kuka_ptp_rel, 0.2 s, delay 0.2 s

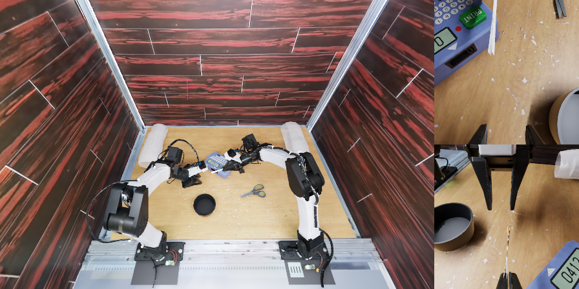R joints 25 121 85 -31 -67 -63, 339 20 113, -24 90 -37, 97 25 -3, 0. L joints -10 88 53 -36 37 58, 293 151 88, 15 -63 -76, -97 -26 3, 31. Camera -127 58 876, 63 0 -77, -1 -100 -1

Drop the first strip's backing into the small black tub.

L: PTP_REL {A1 -0.92, A2 0.82, A3 -1.10, A4 5.53, A5 1.13, A6 -3.56}
L: GRIP(32.0)
